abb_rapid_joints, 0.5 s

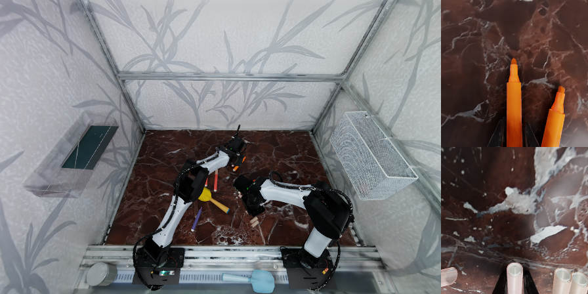R joints 48 100 58 -47 0 109, 198 -91 13, 0 1 -100, -88 -47 0, 18. L joints -36 141 112 -27 -8 -11, 499 -33 14, 52 -21 -83, -37 -93 0, 18. Camera -112 59 884, 63 0 -78, 0 -100 1
T_ROB_R: MoveAbsJ [47.8,100.4,58.4,-47.3,-0.2,109.3], vmax, fine, tool0;
T_ROB_R: g_MoveTo 18.1;
T_ROB_L: MoveAbsJ [-35.9,140.8,111.8,-26.9,-8.2,-11.5], vmax, fine, tool0;
T_ROB_L: g_MoveTo 17.6;

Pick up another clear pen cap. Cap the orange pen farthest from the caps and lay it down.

T_ROB_R: MoveAbsJ [48.1,98.0,62.4,-54.3,0.2,110.1], vmax, fine, tool0;
T_ROB_R: g_MoveTo 0.0;
T_ROB_L: MoveAbsJ [-36.2,137.6,112.1,-32.1,-8.4,-11.8], vmax, fine, tool0;
T_ROB_L: g_MoveTo 0.0;
